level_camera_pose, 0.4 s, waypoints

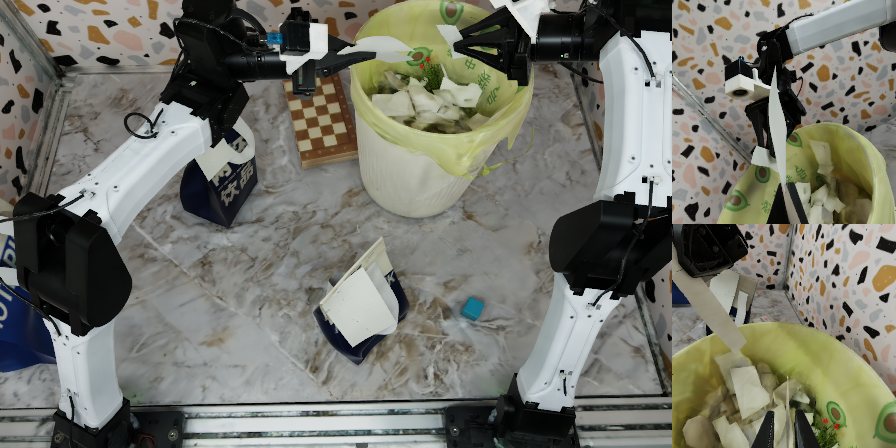R 170 497 501, -90 33 30, 27 -14 95, 15. L 33 461 445, 100 -7 -4, 1 54 -84, 1. Camera 843, -1 91 42, 100 1 0
R543624375410533530527486595015 L508615361600493496501554416001

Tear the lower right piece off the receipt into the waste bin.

R543624375410533530526486595034 L509615361600493496501554416000
